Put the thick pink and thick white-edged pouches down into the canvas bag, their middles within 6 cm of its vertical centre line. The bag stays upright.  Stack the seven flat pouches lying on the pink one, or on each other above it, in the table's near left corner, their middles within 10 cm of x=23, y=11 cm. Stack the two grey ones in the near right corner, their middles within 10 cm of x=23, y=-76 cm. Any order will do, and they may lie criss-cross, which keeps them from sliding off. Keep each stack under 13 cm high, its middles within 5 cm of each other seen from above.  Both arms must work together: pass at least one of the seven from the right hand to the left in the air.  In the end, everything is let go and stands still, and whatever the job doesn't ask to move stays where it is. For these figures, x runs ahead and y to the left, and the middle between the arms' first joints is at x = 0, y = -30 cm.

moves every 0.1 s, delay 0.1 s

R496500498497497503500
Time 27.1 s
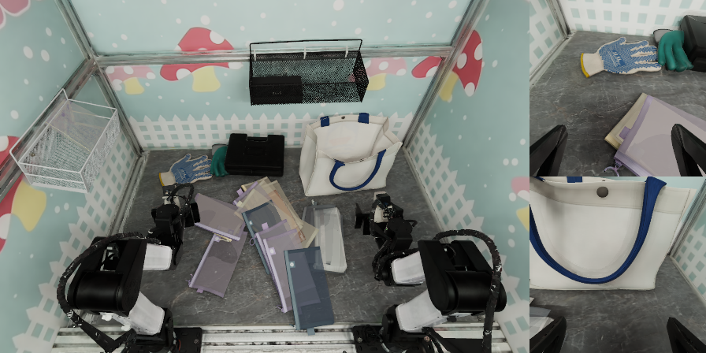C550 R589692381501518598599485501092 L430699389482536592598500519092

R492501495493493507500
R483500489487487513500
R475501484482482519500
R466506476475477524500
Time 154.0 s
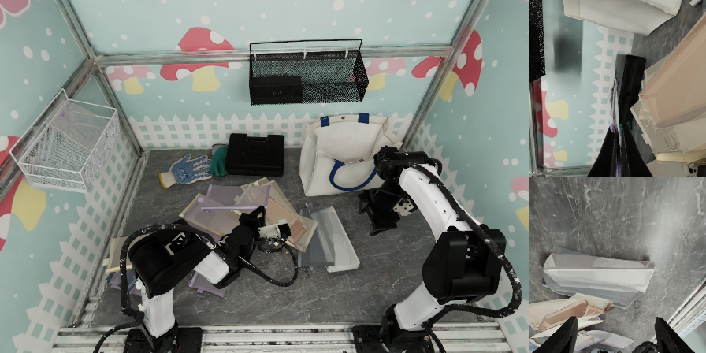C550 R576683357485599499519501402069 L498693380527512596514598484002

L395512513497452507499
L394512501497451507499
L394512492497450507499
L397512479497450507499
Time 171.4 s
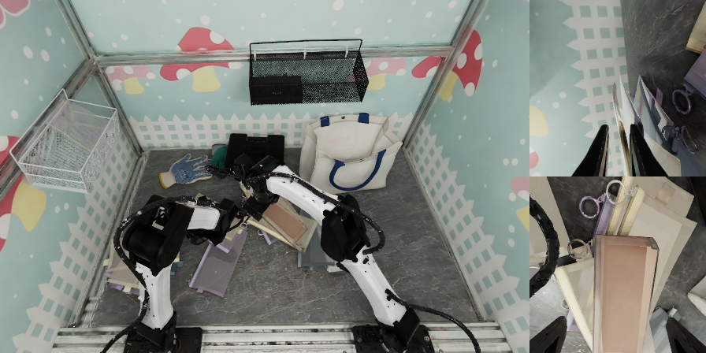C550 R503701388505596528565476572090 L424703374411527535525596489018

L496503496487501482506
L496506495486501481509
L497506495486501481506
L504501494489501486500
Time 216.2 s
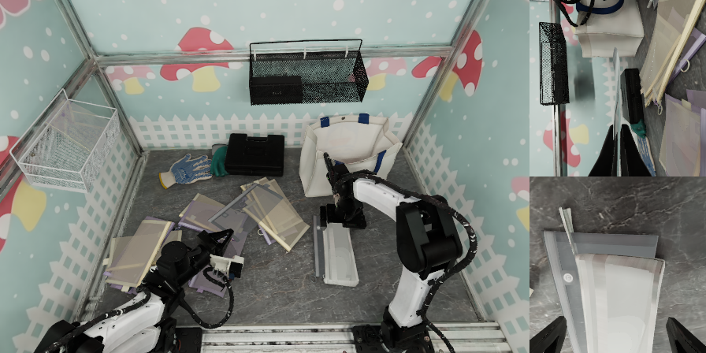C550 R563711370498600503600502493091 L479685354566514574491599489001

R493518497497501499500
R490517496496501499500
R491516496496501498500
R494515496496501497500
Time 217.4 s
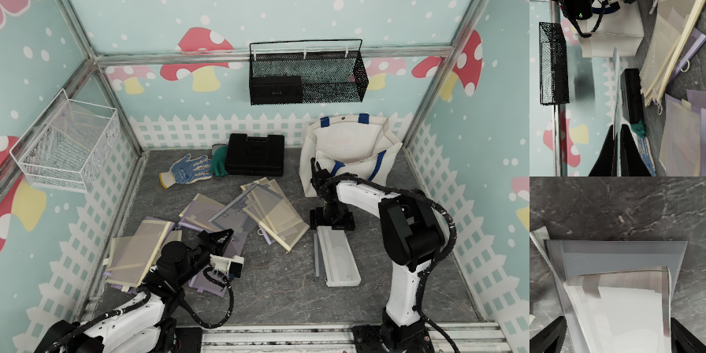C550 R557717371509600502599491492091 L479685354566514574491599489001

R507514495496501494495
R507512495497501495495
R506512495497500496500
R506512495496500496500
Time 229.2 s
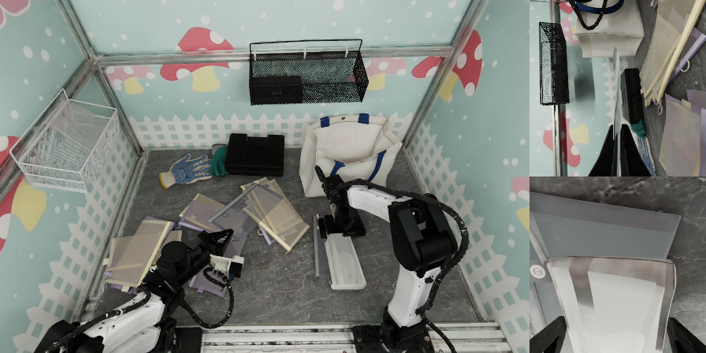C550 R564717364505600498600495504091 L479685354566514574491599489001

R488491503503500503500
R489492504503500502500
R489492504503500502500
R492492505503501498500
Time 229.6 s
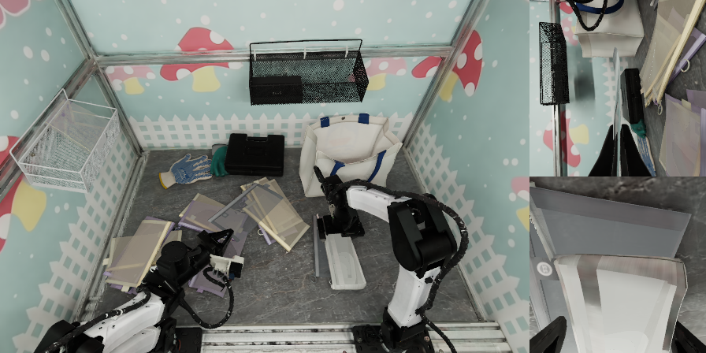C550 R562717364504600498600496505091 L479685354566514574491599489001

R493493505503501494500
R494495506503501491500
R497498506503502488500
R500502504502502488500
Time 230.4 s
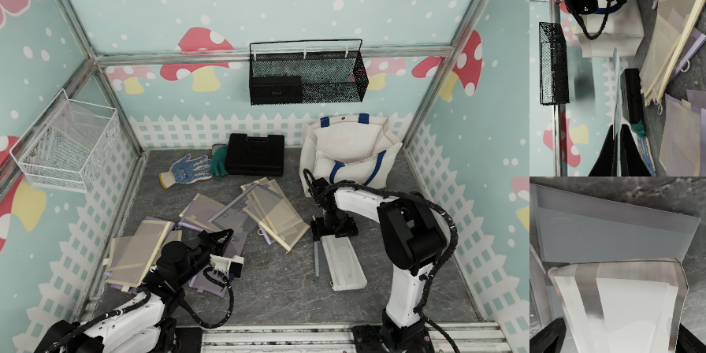C550 R560718364516599500599484506091 L479685354566514574491599489001

R502502504501502496500
R502501504501502496500
R502501504501502496500
R502502504502502497500
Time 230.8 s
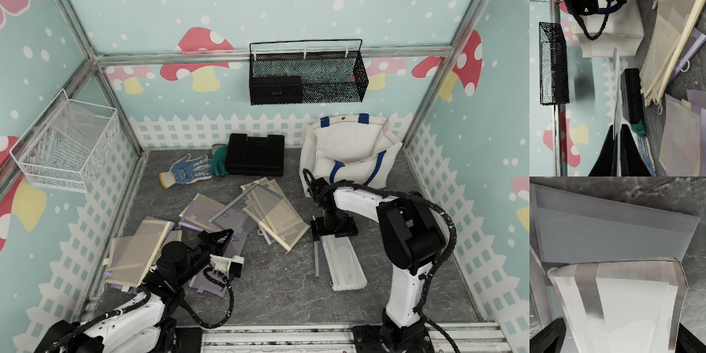C550 R560718364517599499598483505091 L479685354566514574491599489001

R502502504502501497500
R502502504502501497500
R503504504502502498500
R503506504502502500500
R503506504502502500485
R502506502502501499485
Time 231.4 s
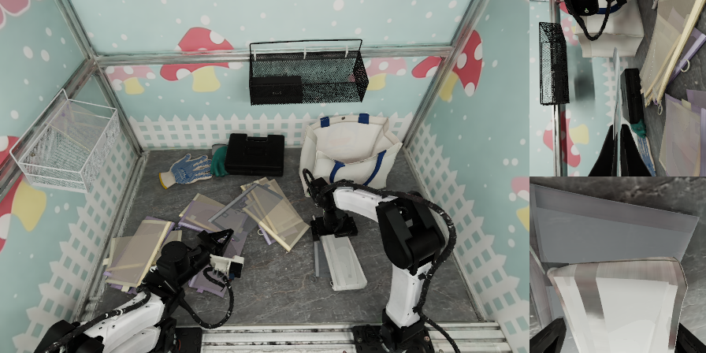C550 R560718364517599499598483505088 L479685354566514574491599489001

R503506501502501499491
R503505501501501498492
R503505501501501498492
R503505501501501498493
R503505501501501498481
R504505501
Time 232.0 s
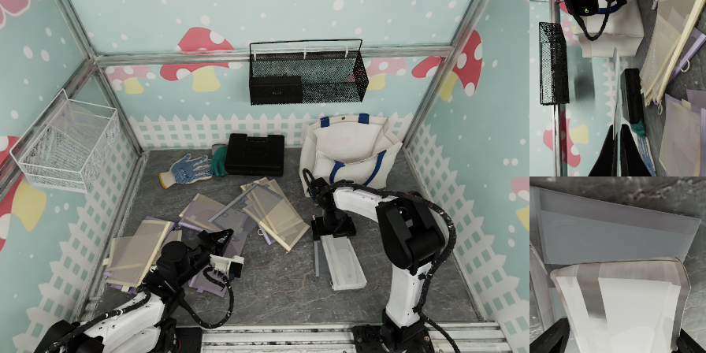C550 R559718365516599500599484505084 L479685354566514574491599489001

R504505501
R504505501
R503505501
R503505501
R503505501
R504505501
R504505501
R503505501
R503505501
R503505501
R504505501
R504500501
R503494501
R504485501
R504476502
R506463502
R506451502
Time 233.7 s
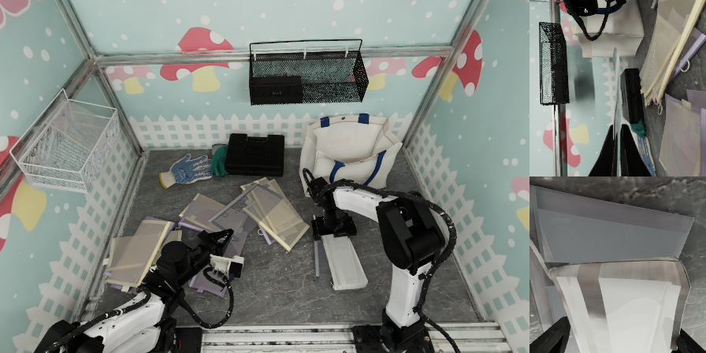C550 R560717364518598499598482505084 L479685354566514574491599489001

R507451502503501501490
R507455500
R507469497
R505479496
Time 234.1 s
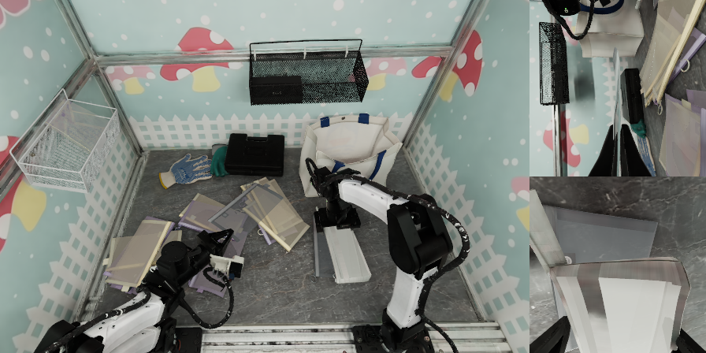C550 R561707366517598501598483503084 L479685354566514574491599489001

R503484497
R502484500
R501484501
R501484502
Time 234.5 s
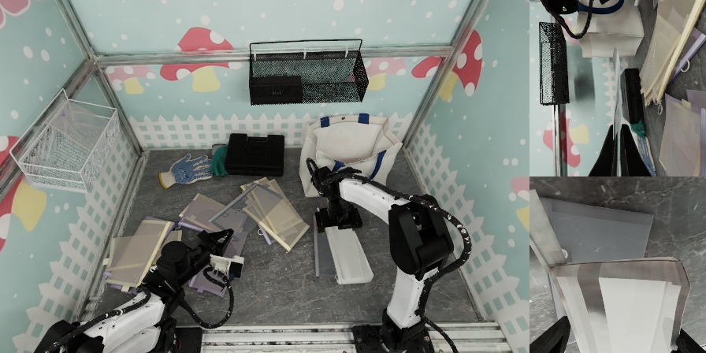C550 R562706365518598499598482504084 L479685354566514574491599489001

R501486502
R501490502
R501496501
hold
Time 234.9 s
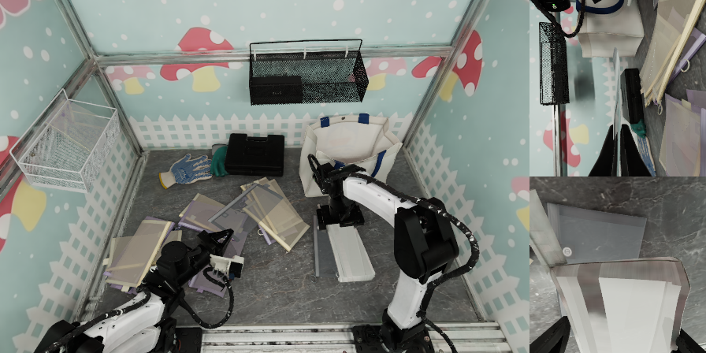C550 R562702365517598502598483504084 L479685354566514574491599489001

hold
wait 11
R504491498501500497490
R509480496502499495490
R520456492506498491490
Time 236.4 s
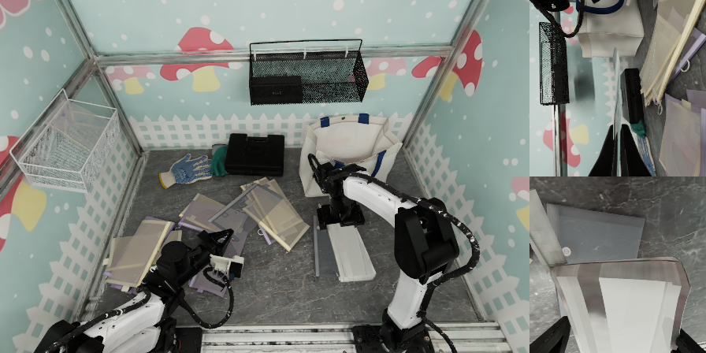C550 R562701365518598502598482504084 L479685354566514574491599489001

R529434488509496488490
R539407488516497486490
R547392490520498484490
R552388497525503486490
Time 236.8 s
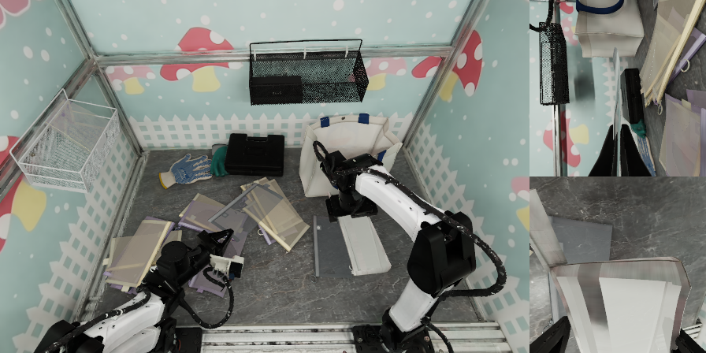C550 R569680365526595516596473503084 L479685354566514574491599489001

R554389502528506487490
R550399514532511493490
R544405525534513498490
R534420537535516505490
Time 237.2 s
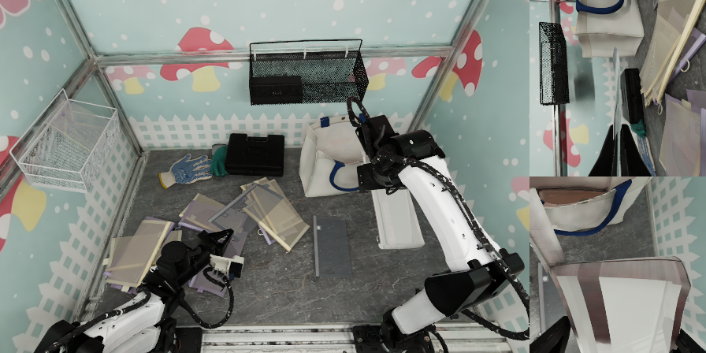C550 R584644369535582544594469483084 L479685354566514574491599489001

R526429547536517509490
R517446559536518513490
R513455568538519517490
R509461573540520520490
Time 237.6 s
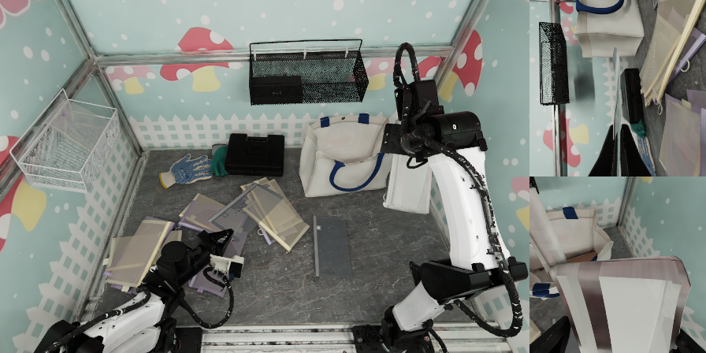C550 R594622381539566564590486459084 L479685354566514574491599489001

R507461576544520522490
R504464576545519523490
R504467575546519523490
R503470571544518521490
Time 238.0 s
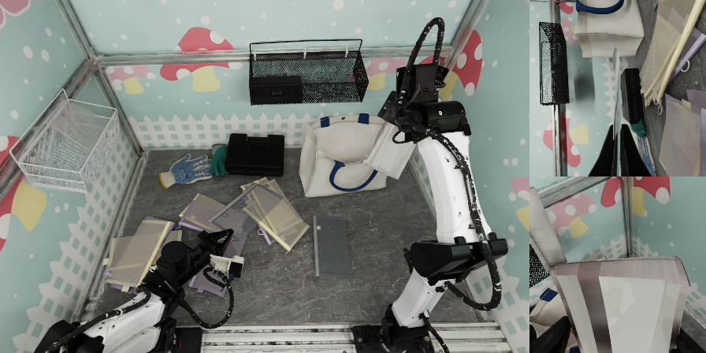C550 R596616404543548576578522442084 L479685354566514574491599489001

R502473566543517519490
R502475553537514516490
R501475541533511513490
R500477525524507509490
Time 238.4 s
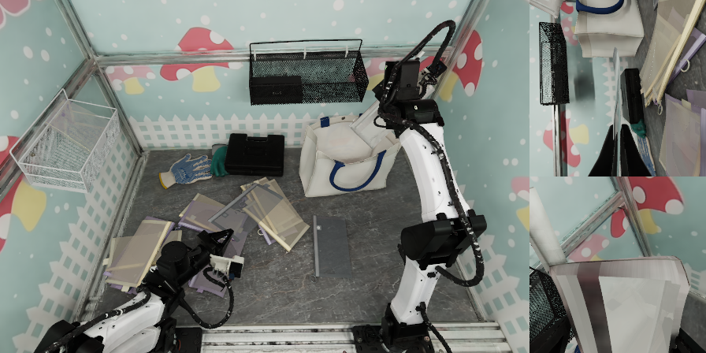C550 R597616419548534581566546441084 L479685354566514574491599489001

R499479514518504507490
R498483508513502505490
R497486507510501503490
R497488506509501503490
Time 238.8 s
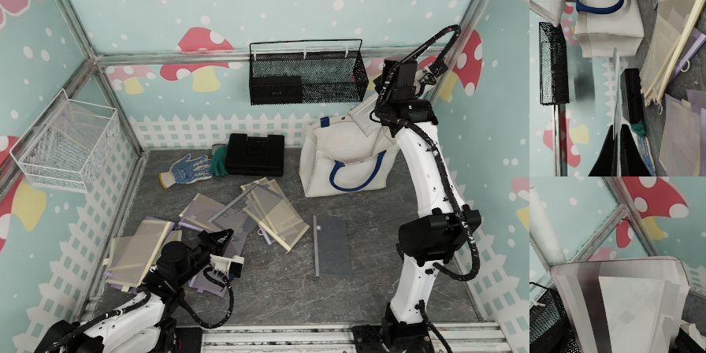C550 R598613423551527582561556444084 L479685354566514574491599489001

R497489506508500502490
R497491505507500502490
R498494504505500501490
R499498503
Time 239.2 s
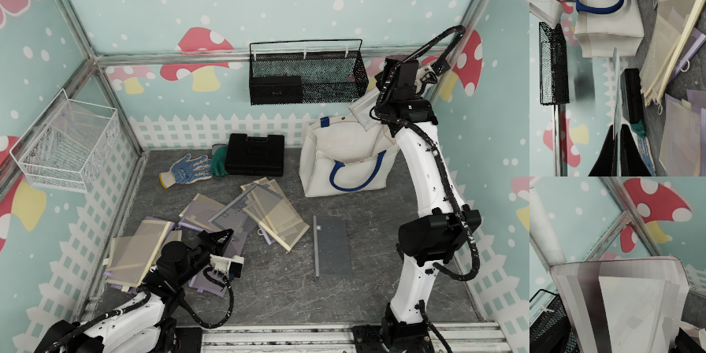C550 R598610424551522583560560447084 L479685354566514574491599489001

R499502502
R498504501
R498506501
R499506501
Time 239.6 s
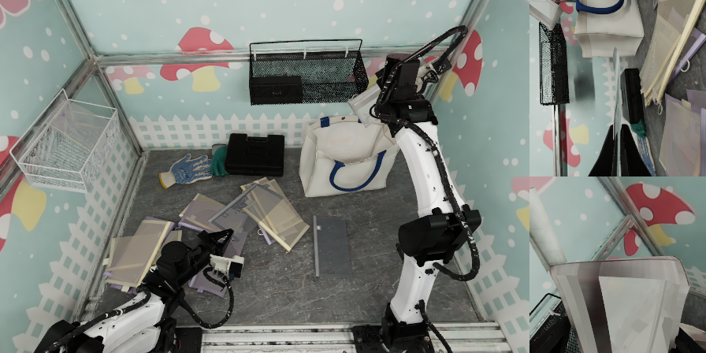C550 R598609424551520583559562449084 L479685354566514574491599489001

R498506501
R499504500
R499503500
hold
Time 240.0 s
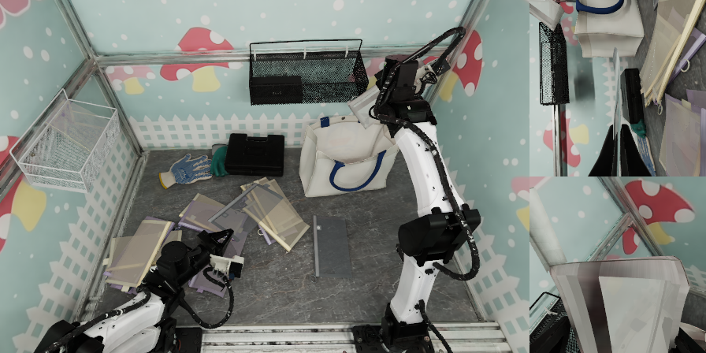C550 R598610424551521583559562448083 L479685354566514574491599489001

hold
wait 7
R496511495499501501490
R493522490498502501490
R489533486498504501490
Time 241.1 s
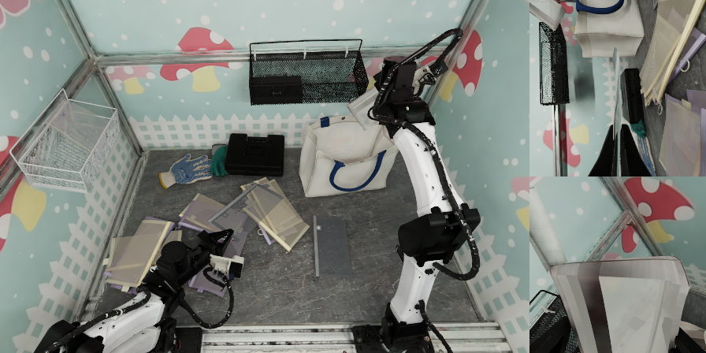C550 R597614425551523583559560446083 L479685354566514574491599489001

R489527482501505501490
R495506484506505502490
R497501486507506501490
R496505489505506500490
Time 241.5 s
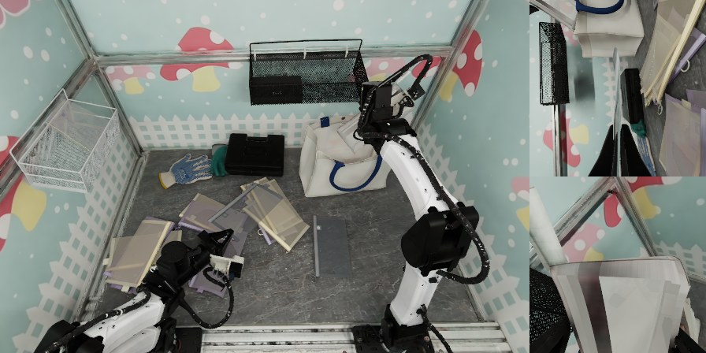C550 R592630422552531579559554440083 L479685354566514574491599489001

R496506490504505499490
R493513496501505498490
R494516500499505497490
R497513501500505497490
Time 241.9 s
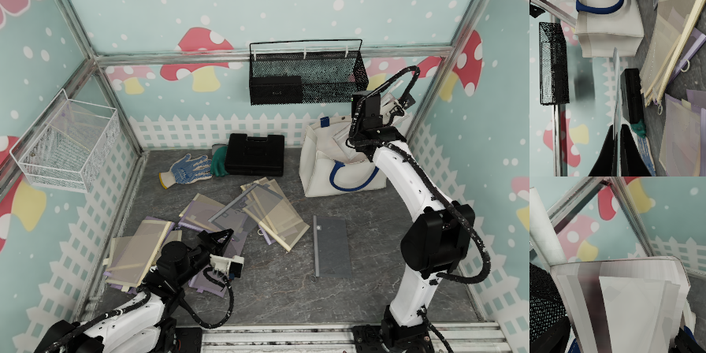C550 R588636420556531577558552437083 L479685354566514574491599489001

R495525509496504496490
R494536515492503495490
R494531515492502495490
R494528517493501496490
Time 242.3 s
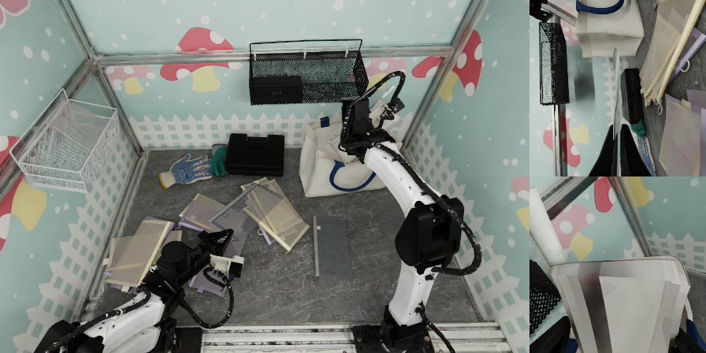C550 R585647424558534574559544433083 L479685354566514574491599489001

R495522518493501497490
R497522520493501499490
R498529520491501501490
R499537516490502505490
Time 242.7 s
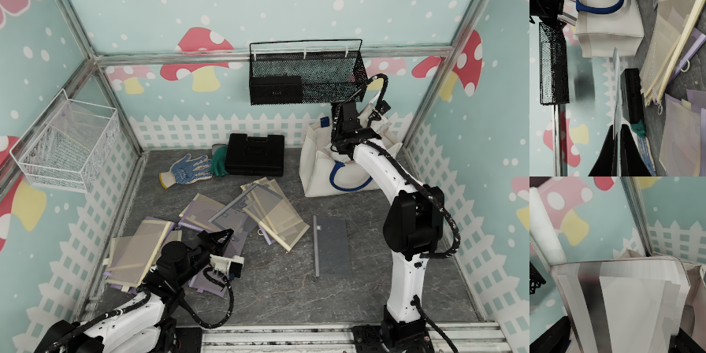C550 R583653430558538572560540431083 L479685354566514574491599489001

R501541515490502509490
R502543510490504514490
R504545506490505518490
R508545500490508522490
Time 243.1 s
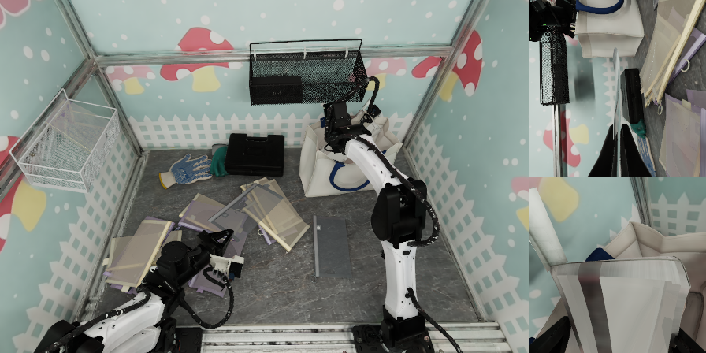C550 R580665436555548568557539427083 L479685354566514574491599489001

R509545495490509523490
R508533493492508518490
R506531490492508517490
R505528490493508516490
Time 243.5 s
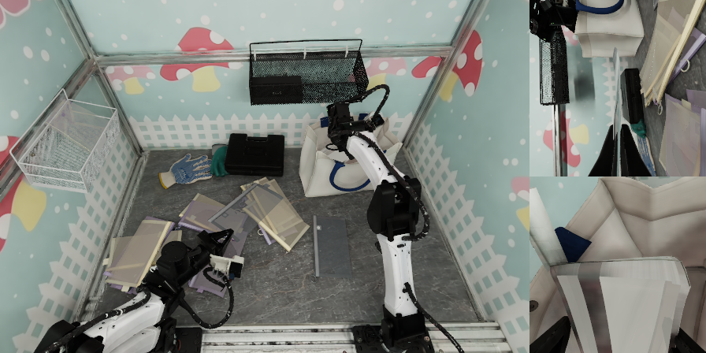C550 R582675436549563560543543421083 L479685354566514574491599489001

R505523492494507514490
R507523492493508513490
R507521492493507511490
R506520492494507510490
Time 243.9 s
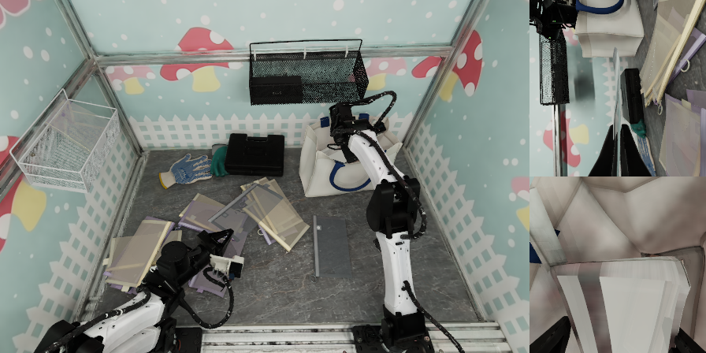C550 R582680435543572555533545417083 L479685354566514574491599489001

R506519490494506509490
R506517492494506508490
R506516493495506508490
R507516494495506507490
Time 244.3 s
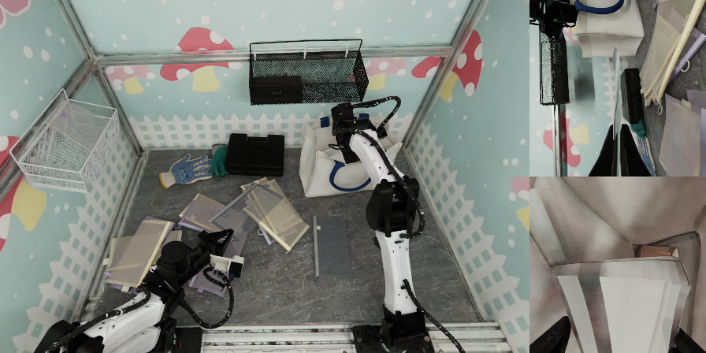C550 R582684434538577551524544414083 L479685354566514574491599489001

R507516492494505507490
R506513494495504505490
R505510495496503503490
R505507495497502502514
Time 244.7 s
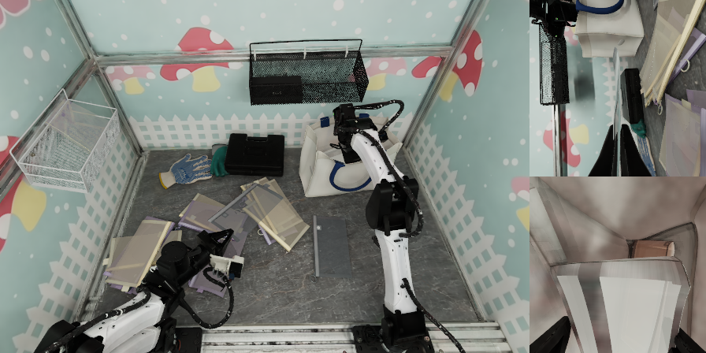C550 R582687433536580548520543412083 L479685354566514574491599489001

R505505496497502501507
R505505496497502501505
R506505496497502500500
R506507496497501500500
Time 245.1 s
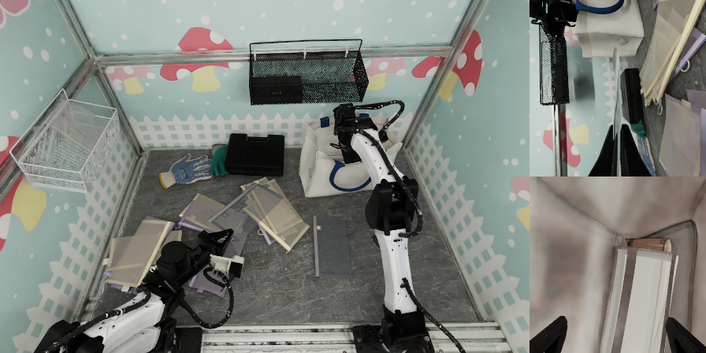C550 R582686433535581547518543412090 L479685354566514574491599489001

R505506496
R503505497
R501505497
R500505498
